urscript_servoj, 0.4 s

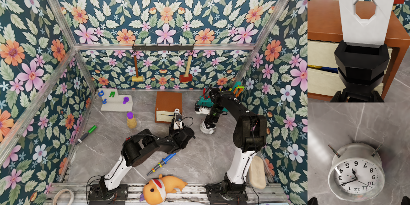R joints 3 114 95 -69 0 -57, 382 -292 88, 0 0 -100, 87 -50 0, 93. L joints -60 128 74 28 -60 -24, 385 -68 92, 97 5 -22, 5 -100 0, 35. Camera -119 66 889, 64 1 -77, 0 -100 -1
servoj([0.0458, 1.9931, 1.6495, -1.2081, 0.0016, -0.9985]) # right
rq_move(1) # right
servoj([-1.0389, 2.2309, 1.2884, 0.4845, -1.0515, -0.4176]) # left
rq_move(159) # left

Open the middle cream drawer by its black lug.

rq_move(0) # right
servoj([-1.0087, 2.0509, 0.9109, 0.8295, -0.7440, -0.2188]) # left
rq_move(171) # left
